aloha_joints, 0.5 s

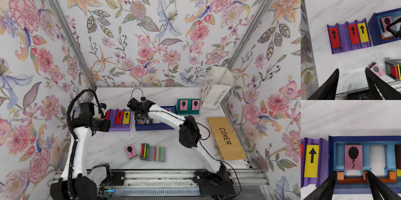R joints 55 139 130 -62 22 48, 368 100 106, 47 2 -88, 4 -100 0, 72. L joints 12 62 57 -58 10 20, 252 326 191, 48 -8 -87, -17 -98 0, 62. Camera -135 57 881, 64 0 -77, -1 -100 0
[0.205, 1.076, 0.995, -1.016, 0.178, 0.341, 0.66, 0.953, 2.430, 2.273, -1.090, 0.382, 0.838, 0.76]

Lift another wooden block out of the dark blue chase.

[0.205, 1.076, 0.994, -1.016, 0.178, 0.341, 0.67, 0.927, 2.480, 2.232, -1.006, 0.360, 0.804, 0.77]
